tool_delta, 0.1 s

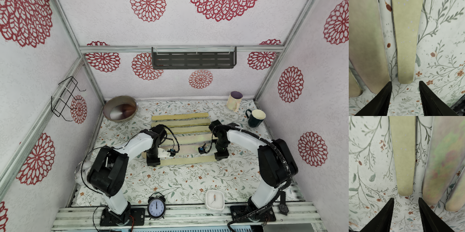R 243 850 412, 0 100 0, -10 0 99, 50. L -109 850 374, -1 100 -1, 12 -1 -99, 50. Camera 892, 0 77 63, 100 0 0

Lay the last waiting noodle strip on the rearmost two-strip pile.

R499498500501500500501 L500500500500500500501
